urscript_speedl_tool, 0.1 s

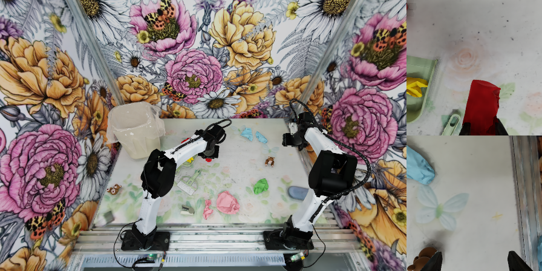R 470 750 569, 11 91 40, 99 -6 -12, 63. L 28 779 516, 6 94 33, 99 -1 -16, 21. Camera 880, 0 77 64, 100 1 0

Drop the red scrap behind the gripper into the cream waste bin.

speedl(in_tool([0.000, 0.000, 0.000, 0.00, 0.00, 0.00]), a=5) # right
rq_move(82) # right
speedl(in_tool([0.042, -0.101, -0.110, 0.07, 0.09, -0.10]), a=5) # left
rq_move(255) # left
